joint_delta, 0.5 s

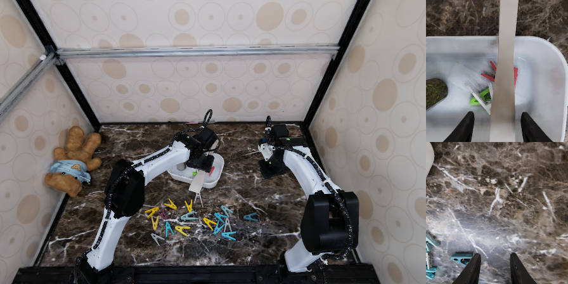R joints 4 91 73 -58 -2 -12, 337 -276 144, 24 6 -97, 27 -96 1, 35. L joints -41 132 114 -53 -7 -20, 414 -21 84, 33 -11 -94, -32 -95 0, 51. Camera -123 -63 883, 64 0 -77, -1 -100 0

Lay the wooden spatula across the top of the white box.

R500500500500500500501 L499469509457500501501
